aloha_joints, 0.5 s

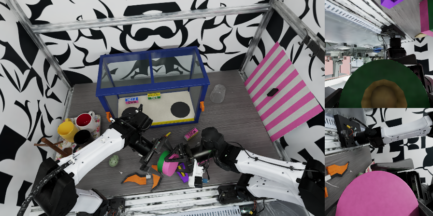R joints 45 62 23 20 -53 -96, 106 -4 201, -18 96 -20, 14 22 96, 86. L joints -42 85 62 -55 60 -102, 112 11 199, -50 -72 -49, 81 -58 2, 95. Camera -93 30 889, 56 -4 -83, -10 -99 -3
[-0.729, 1.479, 1.074, -0.953, 1.049, -1.776, 0.99, 0.792, 1.083, 0.394, 0.342, -0.932, -1.674, 0.90]

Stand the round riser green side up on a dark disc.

[-0.731, 1.480, 1.074, -0.940, 1.035, -1.775, 0.95, 0.792, 1.088, 0.394, 0.344, -0.932, -1.675, 0.47]
